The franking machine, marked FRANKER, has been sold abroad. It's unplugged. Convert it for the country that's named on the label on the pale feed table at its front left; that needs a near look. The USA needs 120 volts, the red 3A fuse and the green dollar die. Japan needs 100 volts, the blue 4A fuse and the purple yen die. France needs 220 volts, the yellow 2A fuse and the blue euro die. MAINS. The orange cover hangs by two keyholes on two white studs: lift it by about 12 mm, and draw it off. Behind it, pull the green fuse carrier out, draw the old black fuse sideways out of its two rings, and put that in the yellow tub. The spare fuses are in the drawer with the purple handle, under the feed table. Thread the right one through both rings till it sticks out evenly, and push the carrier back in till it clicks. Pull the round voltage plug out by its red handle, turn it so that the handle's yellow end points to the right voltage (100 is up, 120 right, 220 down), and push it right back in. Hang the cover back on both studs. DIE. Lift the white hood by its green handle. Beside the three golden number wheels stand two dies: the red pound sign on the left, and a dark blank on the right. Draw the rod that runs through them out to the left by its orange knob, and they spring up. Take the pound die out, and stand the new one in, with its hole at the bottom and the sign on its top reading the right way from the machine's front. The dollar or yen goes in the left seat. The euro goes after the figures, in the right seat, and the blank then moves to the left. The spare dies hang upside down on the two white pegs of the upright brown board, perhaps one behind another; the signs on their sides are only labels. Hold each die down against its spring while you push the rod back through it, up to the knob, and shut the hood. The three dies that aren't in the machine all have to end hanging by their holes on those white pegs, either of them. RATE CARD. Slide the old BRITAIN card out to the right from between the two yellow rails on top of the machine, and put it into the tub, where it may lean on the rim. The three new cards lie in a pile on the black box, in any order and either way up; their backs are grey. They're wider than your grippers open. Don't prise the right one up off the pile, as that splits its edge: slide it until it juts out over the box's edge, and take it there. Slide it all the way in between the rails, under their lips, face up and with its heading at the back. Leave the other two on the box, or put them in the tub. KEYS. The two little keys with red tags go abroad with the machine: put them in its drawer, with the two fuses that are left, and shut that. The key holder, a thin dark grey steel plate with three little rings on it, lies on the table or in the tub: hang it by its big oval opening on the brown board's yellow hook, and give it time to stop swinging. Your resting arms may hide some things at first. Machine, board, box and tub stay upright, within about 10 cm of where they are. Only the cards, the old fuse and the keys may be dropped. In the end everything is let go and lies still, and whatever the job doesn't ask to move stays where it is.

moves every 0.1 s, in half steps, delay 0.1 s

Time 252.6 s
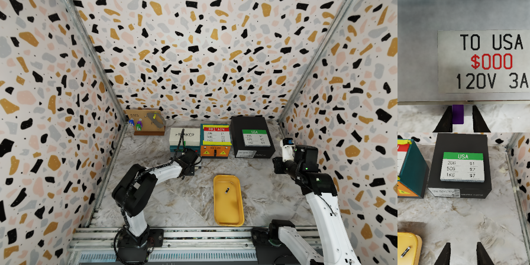C551 R591666342498572570600501502030 L485722357500590543600499502021

L499510507500502500489
L505506504500502500492
L505506504500502500495
L505506504501500498495
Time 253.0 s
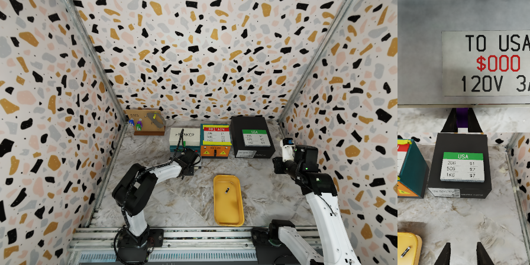C551 R591666342498572570600501502030 L484722358499590543600500503012

L503504508
L504504511504500498490
L504504520510500498490
L506504527514500499490
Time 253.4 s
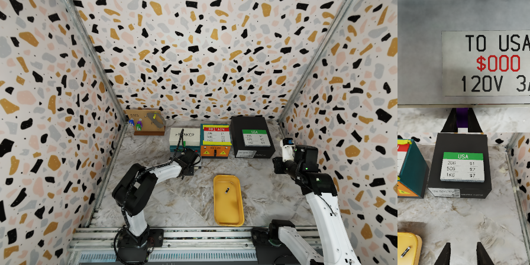C551 R591666342498572570600501502030 L484722358499590543600500503012

L507504535520500499490
L507502543523500498490
L506504542523500498490
L507502541523500498490
L507502541521500497490
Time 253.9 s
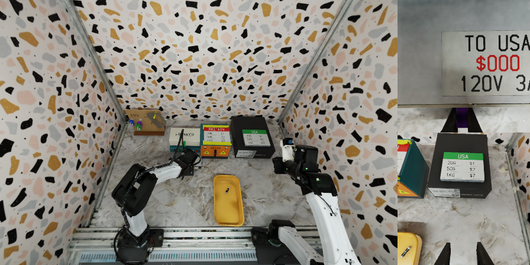C551 R591666342498572570600501502030 L484722358499590544600500502012

L507502541520500499490
L507504538517500499490
L507504535517500499490
L506504527511500499490
L507504519507500498490
L507504519508500499519
L507504519508500499519
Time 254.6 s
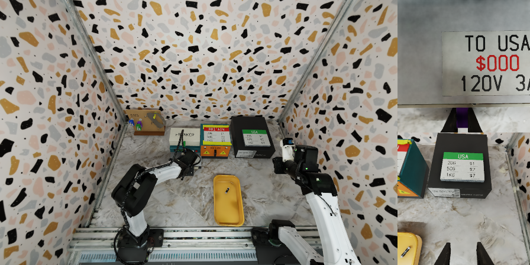C551 R591666342498572570600501502030 L484722358499589545600500502013

L505504518507500498515
L502492515507500498500
L502486515508498499500
L502486515508498499500
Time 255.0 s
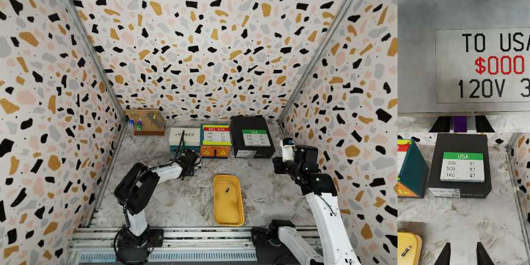C551 R591666342498572570600501502030 L485725358499590544600500501029

L502478510507498498500
L502470504507498498500
L501450490504498498500
L500428479501498498500
L496408465498498499500
L495404454494498500500
L496434456490498502500
